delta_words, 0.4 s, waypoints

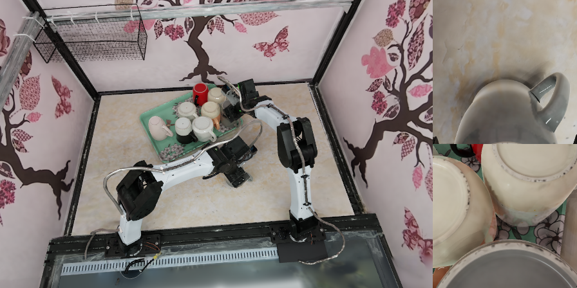R 47 866 669, -45 76 47, 73 1 68, 78. L 61 872 372, 32 92 22, 56 0 -83, 92. Camera 956, -2 87 49, 100 2 0

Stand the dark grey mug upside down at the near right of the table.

R right 0 tipaway 0 close 41 L left 11 up 19 near 7 tipnear 1 tipleft 1 open 1
